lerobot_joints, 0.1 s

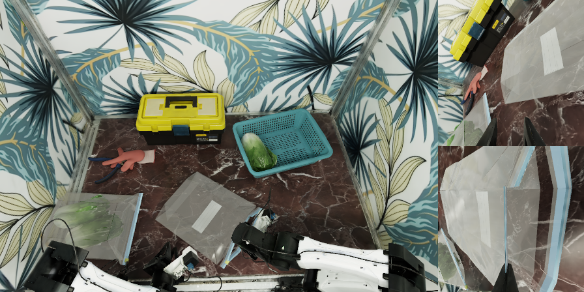R joints 68 62 34 -29 18 103, 153 -73 107, 48 37 -79, -49 -63 -60, 1. L joints -109 78 38 -77 -64 -68, 106 136 146, 91 -11 -40, -38 -60 -70, 27. Camera -97 2 996, 56 -2 -83, -3 -100 1
{"right_j1.pos": 67.6, "right_j2.pos": 62.1, "right_j3.pos": 34.2, "right_j4.pos": -28.6, "right_j5.pos": 18.3, "right_j6.pos": 102.8, "right_grip.pos": 1, "left_j1.pos": -108.8, "left_j2.pos": 77.6, "left_j3.pos": 38.4, "left_j4.pos": -77.0, "left_j5.pos": -64.3, "left_j6.pos": -68.2, "left_grip.pos": 28}

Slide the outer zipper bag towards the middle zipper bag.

{"right_j1.pos": 64.8, "right_j2.pos": 72.0, "right_j3.pos": 33.7, "right_j4.pos": -10.8, "right_j5.pos": 21.0, "right_j6.pos": 101.0, "right_grip.pos": 0, "left_j1.pos": -108.8, "left_j2.pos": 77.6, "left_j3.pos": 38.4, "left_j4.pos": -77.0, "left_j5.pos": -64.3, "left_j6.pos": -68.2, "left_grip.pos": 30}
